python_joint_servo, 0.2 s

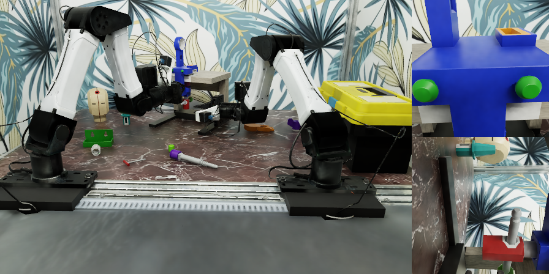R joints 20 140 71 64 -48 -94, 476 1 67, 37 93 -7, 4 6 100, 18. L joints -29 120 46 78 -5 1, 458 63 149, 91 -42 4, -42 -91 0, 26. Camera -658 -73 354, 95 4 -32, 4 -100 0
right.servo_j([0.348, 2.451, 1.244, 1.113, -0.837, -1.643])
right.gripper.move(0.018)
left.servo_j([-0.513, 2.093, 0.795, 1.359, -0.092, 0.020])
left.gripper.move(0.026)

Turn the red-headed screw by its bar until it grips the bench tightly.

right.servo_j([0.371, 2.394, 1.188, 1.179, -0.842, -1.611])
left.servo_j([-0.511, 2.094, 0.804, 1.342, -0.090, 0.018])
left.gripper.move(0.000)
